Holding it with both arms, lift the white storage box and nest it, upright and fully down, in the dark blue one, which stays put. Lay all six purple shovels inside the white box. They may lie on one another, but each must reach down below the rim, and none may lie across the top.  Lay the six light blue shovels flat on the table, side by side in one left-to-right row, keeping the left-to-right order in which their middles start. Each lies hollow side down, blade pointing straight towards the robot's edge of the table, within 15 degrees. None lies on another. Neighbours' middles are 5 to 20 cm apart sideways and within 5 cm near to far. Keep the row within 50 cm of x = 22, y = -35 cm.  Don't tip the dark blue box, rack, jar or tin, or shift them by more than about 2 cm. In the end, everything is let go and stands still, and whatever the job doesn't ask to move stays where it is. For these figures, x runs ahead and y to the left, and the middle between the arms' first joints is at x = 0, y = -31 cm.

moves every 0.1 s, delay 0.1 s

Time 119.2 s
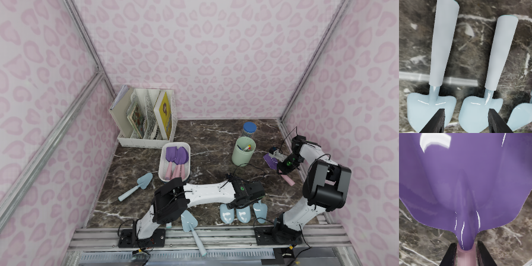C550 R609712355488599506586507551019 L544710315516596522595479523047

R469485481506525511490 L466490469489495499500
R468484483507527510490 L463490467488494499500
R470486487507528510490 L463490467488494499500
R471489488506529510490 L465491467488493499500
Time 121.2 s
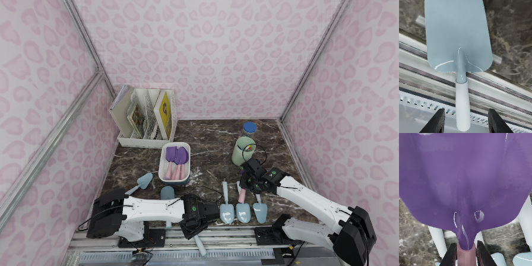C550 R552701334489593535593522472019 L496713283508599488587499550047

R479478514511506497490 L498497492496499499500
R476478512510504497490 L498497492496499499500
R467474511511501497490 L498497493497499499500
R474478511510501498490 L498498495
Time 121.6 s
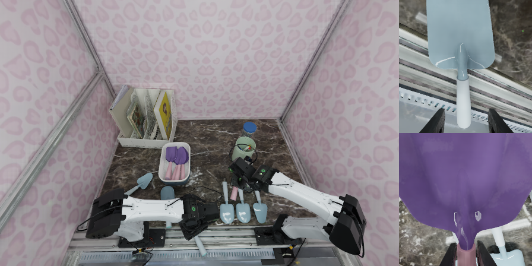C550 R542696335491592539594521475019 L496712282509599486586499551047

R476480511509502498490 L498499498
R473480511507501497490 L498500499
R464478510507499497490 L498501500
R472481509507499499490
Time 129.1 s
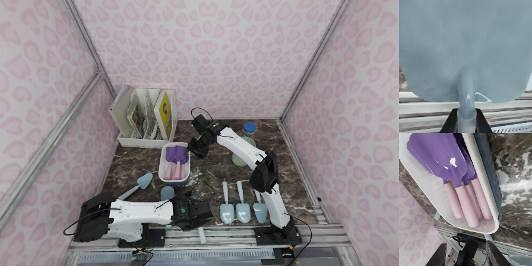C550 R488683360445583490578547458039 L501713296530595513593468520019

R530476483484512504505 L528482541526515484490
R531477482484512504505 L529480541526515484490
R531478480483512504500 L530478540526514483490
R532479480483512505500 L531477540527514483490
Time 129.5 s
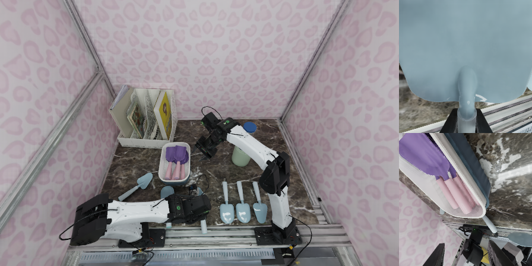C550 R497679358442580486571542443043 L505712305542587525590457499019

R532480480483512505500 L531475538527514483490
R532481479483512505500 L531472537527514482490
R531482479484512505500 L531469536527514482490
R530483478484511504500 L530469534527515482490
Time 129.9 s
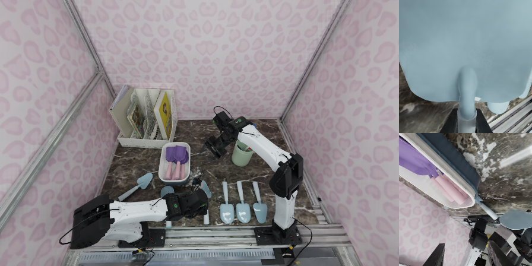C550 R507675355438576484562535430043 L509710314554576536584450478019

R530485478484511504505 L530467530527516481490
R529487479483511504505 L529467527527516481490
R529490479483512504500 L528466524527516482490
R527492479483512505500 L528463523527516481490
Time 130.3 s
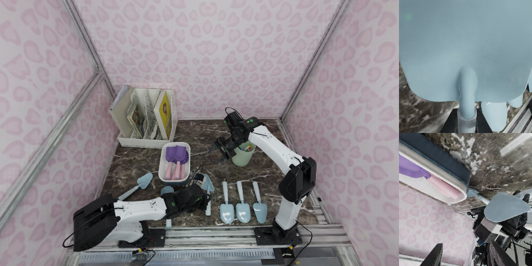C550 R516672352434573482552527419047 L513708322566563541574449457019

R525494479483512505500 L526460522527516481490
R523495480484511505500 L524459520528517480490
R520498482484511505500 L522457518528517480490
R518500483484511505500 L520456516529517480490
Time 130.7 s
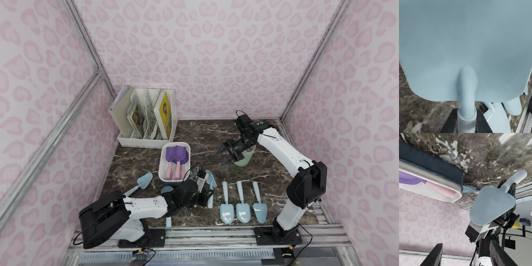C550 R524672349430569481542518411047 L517705328577548541563452439019

R514504484484511505500 L517453515529517480490
R511506486484511505500 L515451514530517479490
R506509488484510505500 L512449514530516479490
R502511491484510506500 L510448513531516479490
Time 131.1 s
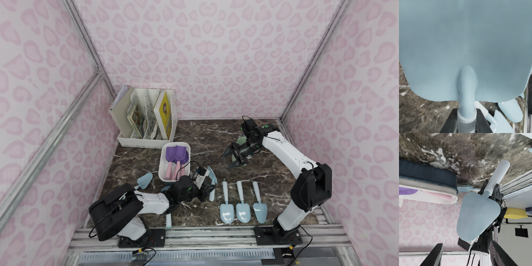C550 R529676347428566479532506405047 L519700333587531538549459423019

R497514492484509507500 L507446513531515480490
R493516492485507507500 L505447513531514481490
R492512493487506506500 L505450510527512483490
R490509494490504505500 L505452509525511484490
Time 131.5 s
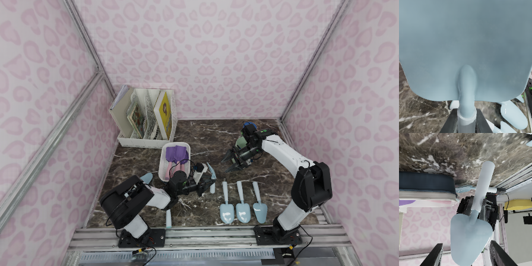C550 R528682346424561478526496403047 L518694338593515533536469412019

R490508494492503504500 L504455507523509486490
R490508492493502503500 L502460507520507487490
R490508490493501503500 L501464506518506489490
R491507490493501502500 L501467506517505490490
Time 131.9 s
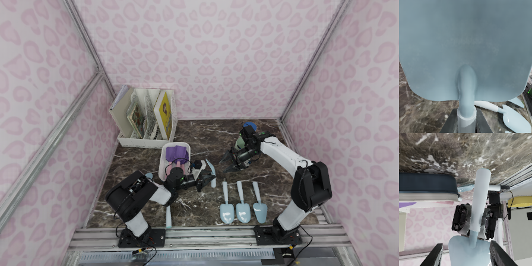C550 R526684346423560478524495403047 L518688340596505528529477407019

R492506491494501502500 L500469507516505491490
R492506491494501502500 L500470507516504491490
R493506490494501502500 L500473506514504492490
R495505491494501502500 L501476503513503493490
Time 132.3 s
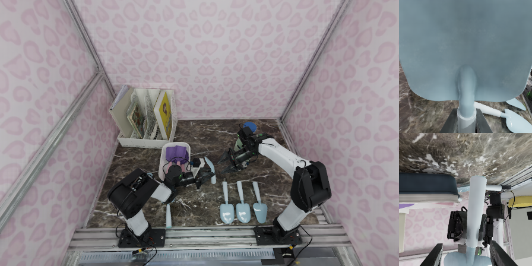C550 R524685346422559478524495403047 L518685342597500526525482405019

R498503491494501502500 L501478502511502493490
R499502491494501502500 L501480502510501494490
R499502490494501502500 L501481502509501494490
R499502490494500502500 L501481502509501495490
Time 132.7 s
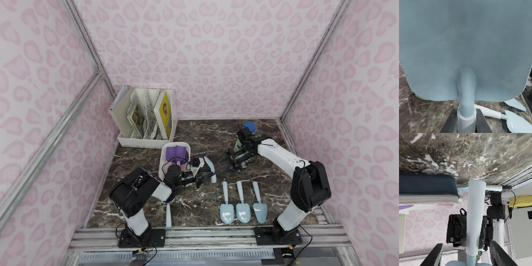C550 R523686346422559478523494403047 L518684342597497524523485404019

R499500492495500501500 L501483502508500495490
R499497495 L500488502506500496490
R500498496 L500493501503500498490
R501499497 L500497501
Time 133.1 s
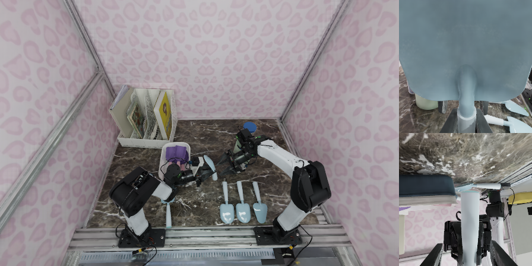C550 R523686344421557476523491403047 L518680343597492523522490403019

R501499498
hold
hold
hold
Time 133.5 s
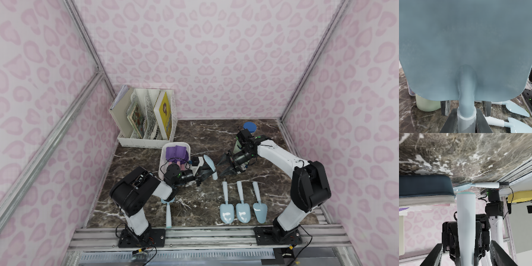C550 R523686344421557475523490403047 L518680343597492523522490403019

hold
hold
R490506497
R481513493
R476517492
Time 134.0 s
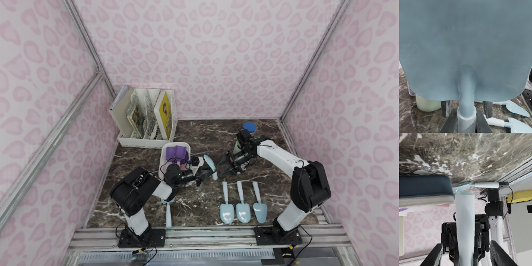C550 R521687342422557474524488404047 L518680343597492523522490403019

R477516497
R486508506504503501495
R493504509504503501495
R497502510504503500500
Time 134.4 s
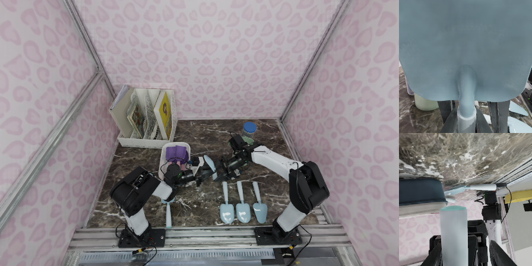C550 R515691339422556472525487404044 L519680343597492522522490403019

R499502508504502499500
R500502506503502499500
R501503505503502499500
R501502504503501499460
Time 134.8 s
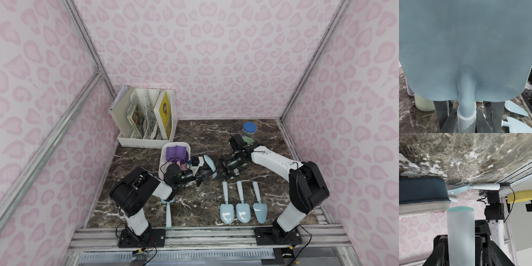C550 R515691340421556474524488404044 L519680342597492522521490403019

R502500503502501499460
R501498502501500500478
R502499501500500500479
R502499501500500500479
R502499501
R501498500 L499500501500499500527
L499500501500499500527
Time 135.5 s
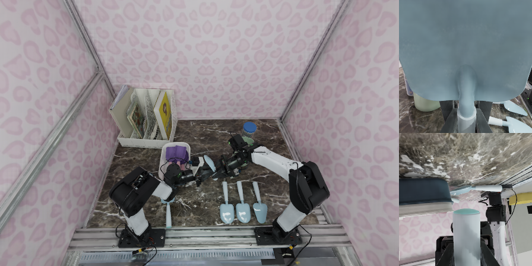C550 R515692340421557475523490403023 L519680342597492522521490403023

R501498501 L495500500500499500521
R502497502 L492501497
R505494503 L480504492
R508491505 L469508487
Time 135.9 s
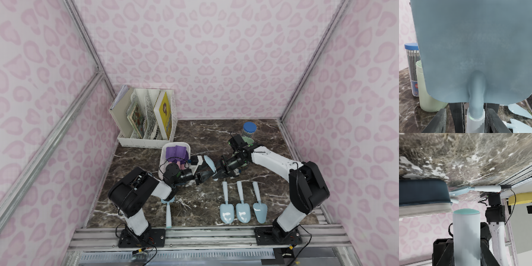C550 R516692340422557474523489403023 L516679344596491526525491404044

R511490503507495497490 L470509494495498503500
R511491500512490493490 L478506502491495505500
R510496496516485490490 L485506506486492508500
R509502493517483488490 L486516509481489511500
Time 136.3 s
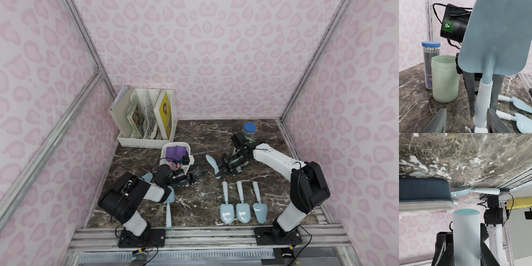C550 R519689342426562476528497404023 L507677346594494534533489406044

R507510489517481487490 L484526512477486513500
R505514487517481486490 L483533514476485515500
R503516489518481486490 L481534513476484515500
R502517492519481486490 L479531510477484515500
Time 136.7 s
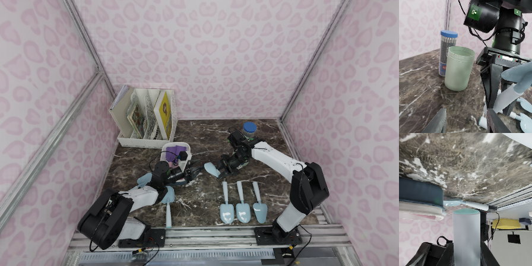C550 R520692338439575475546508412023 L501679350587509548549478416044

R500516495520482486490 L477529505477485515500
R498515497520482487490 L475528502477485516500
R498516498520482487490 L473526497477485516500
R497515500521482487490 L472527492476485516500
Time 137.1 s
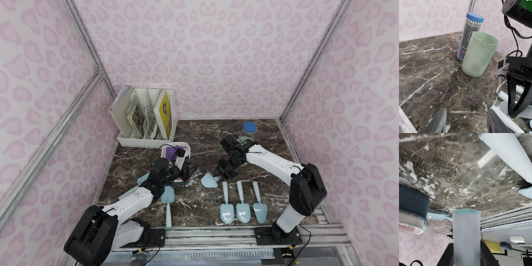C550 R519697334454586478564515424023 L494681352576528559565472430044

R497516501521482487490 L469527487475485516500
R496516502521483487490 L467526483475484516500
R496516503521483487490 L464525478475484515500
R497517504521483487490 L462524473475485515500
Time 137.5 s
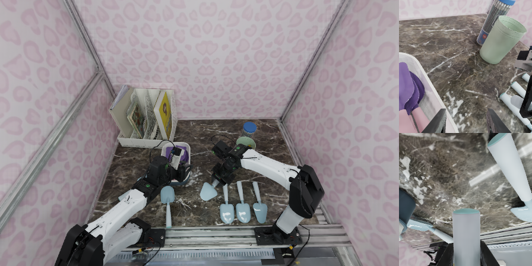C550 R518700331468594487579519441023 L484683349560548564580471447044

R497518504520482487490 L461524468475485515500
R498519505520483486490 L459523466475485515500
R499521505519483485490 L458523463475485515500
R500523505518484485490 L458522462475485515500
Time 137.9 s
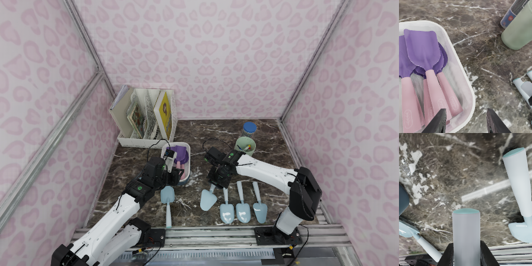C550 R515702330478598501590521461023 L473685342543565562590474465044

R501522506514488487490 L468521468480489512500
R501522506514488487490 L469520467480489511500
R499522507515487487490 L467520465480489512500
R499520505513489488490 L472515471483490509500
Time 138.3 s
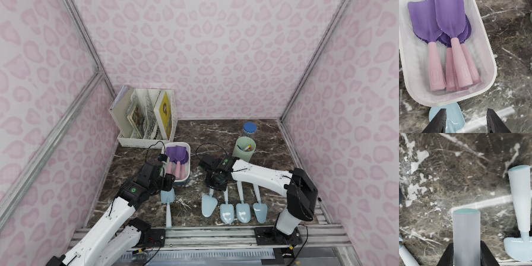C550 R515705330487598512596516476023 L463689333527579555596481480044

R499522505513488487490 L471514469483490510500
R499523507515488487490 L469516466482489511500
R500522506513490488490 L474514470484491509500
R499525506514488487490 L471515467483490510500
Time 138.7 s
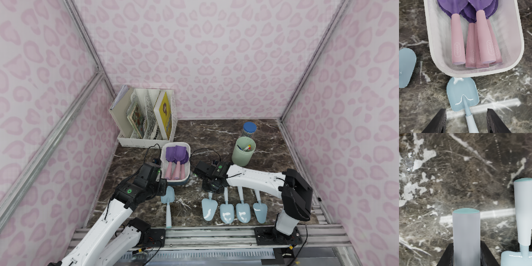C550 R513709330494597522599509490023 L455691326515587547599488492044

R498527507516487486490 L469517465482489511500
R499524507514490488490 L475514469484490509500
R501527507510494491490 L475515469484490510500
R502527510507497495490 L476514469484490510500
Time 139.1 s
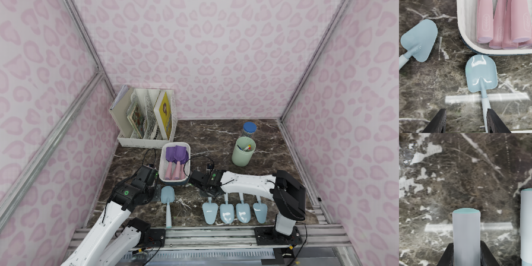C550 R512714330499595531600500502023 L448694319503593538600496502044

R503528510505499496490 L475514470485490510500
R502523508504500497490 L481512476487493507500
R501519506503500497490 L484512478488494506500
R501516505503500498490 L486513478489495506500
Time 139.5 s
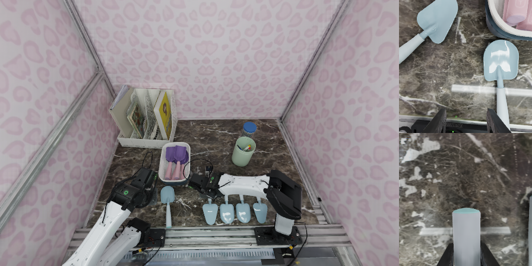C550 R512719331499594533600500503023 L442696314494595530599503510044

R503516505503500497490 L487513478488495506500
R505517504502500496490 L488514478489495506500
R505516504502500496490 L488514480489495505500
R505515504502501496490 L489514480489496505500
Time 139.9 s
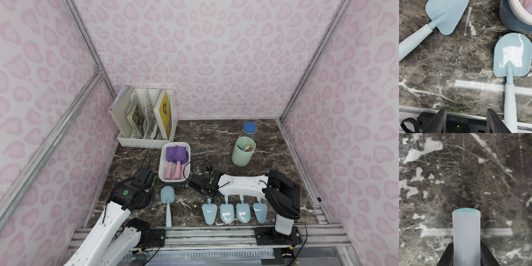C550 R511720331498594533600500504023 L439697311490596526599507513044

R505515503502501496490 L489513481489496505500
R505516503502501496490 L490512481489496504500
R505515503502501496490 L491511482490496504500
R506514503502501496490 L493510483491498503500
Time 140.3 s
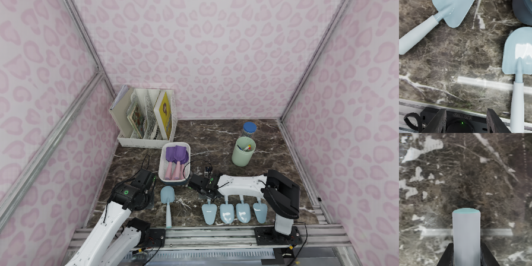C550 R511721331498594533600500504023 L437698309487597522598510517044

R506513503502501496490 L495510485492499503500
R506512503502501496490 L496509486492499502500
R506512503502501496490 L497509487492499502500
R506512503502501496490 L497508487492499502500
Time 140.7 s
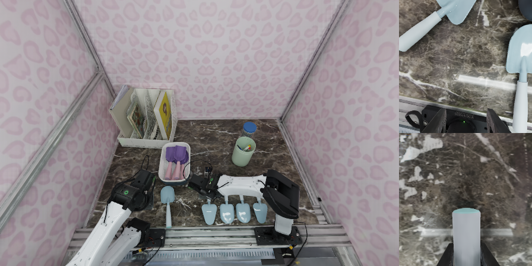C550 R511722331499594534600500504023 L437699309486597521598511517044

R506510503502501497490 L497508487492499502500
R504506502 L498507489493499502500
R501501502 L499505492495500501500
L499503496
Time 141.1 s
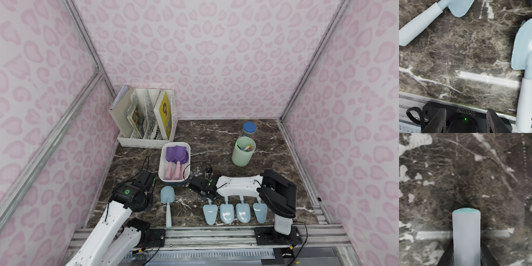C550 R513725332502594535600497503023 L436700306484597516598513518044

hold
hold
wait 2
R500499500500500500519 L501500500
R501499501500500500519
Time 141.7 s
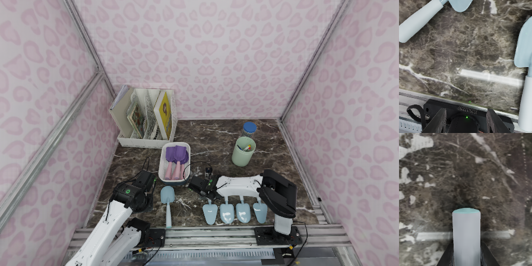C550 R513725332501593536600497503024 L436701306484598515598513517044

R501496499500500500522 L508503503
R500493498500500500507 L516507507501500500500
R500480495500500500505 L523510510502500500500
R500467493 L526510512504497500500
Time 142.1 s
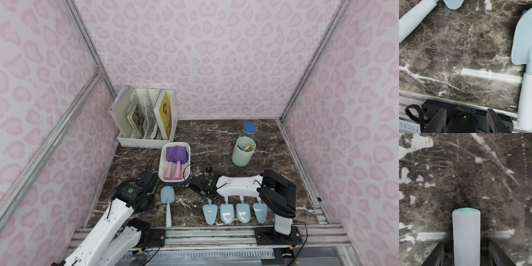C550 R513725332502594535600496503046 L440703306484598513598514512044

R498457493 L526509514507494500500
R494451493501500503500 L526509514509493500500
R510460496501501501500 L524508512509493500500
R529473498499502497500 L522507511510493500500
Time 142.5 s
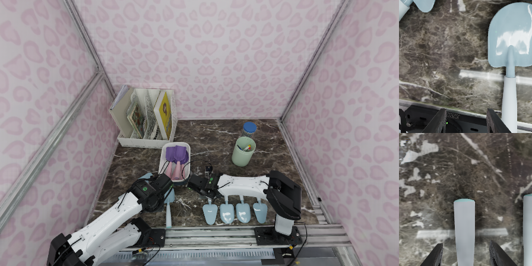C550 R513715330502594535600497503047 L448706308484597516598515511044

R542483500498502494500 L519505511509494500500
R547489501498503493500 L518505509509494500500
R542491501498502493500 L516504508509495500500
R535491500499501494500 L514504507509495500500
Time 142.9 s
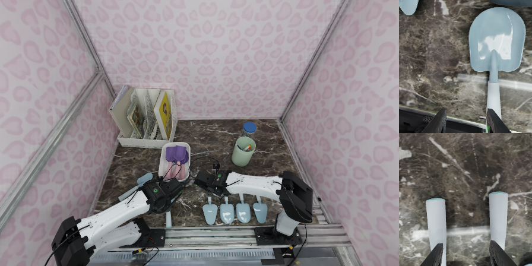C550 R525713330509594533600491499047 L454709309482596520598516512044

R528491500499500496500 L511503506508495500500
R524491500500500497500 L509501506507496499500
R516491500 L509501505507497500500
R509492500 L509502505507497500500
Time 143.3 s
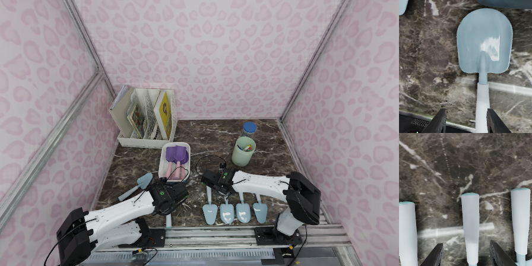C550 R533712331513594532599487497047 L458710309482596523598515515044

R504493499 L509502504507498501500
R504493499 L509502504507497500500
R503493499 L508502504507498500500
R503493499 L508502504507498500500
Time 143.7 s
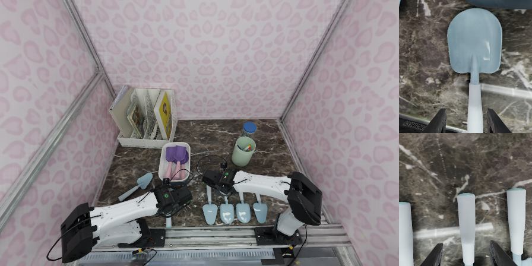C550 R533712331513594532599487497047 L461711309482595527598514515044

R503494499 L506501504506498500500
R502496500 L504500504505498500500
R502498500 L502499505504497500500
L500498504504498501500
